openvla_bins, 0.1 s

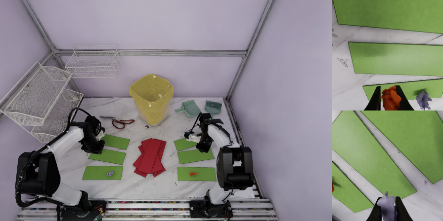R 205 220 898, -1 64 77, 47 -68 56, 17. L -379 233 881, -2 64 77, 99 12 -8, 16. Camera 905, 1 -63 -78

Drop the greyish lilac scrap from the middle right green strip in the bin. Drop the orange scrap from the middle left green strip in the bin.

121 111 121 136 125 136 0 135 111 121 138 132 128 0
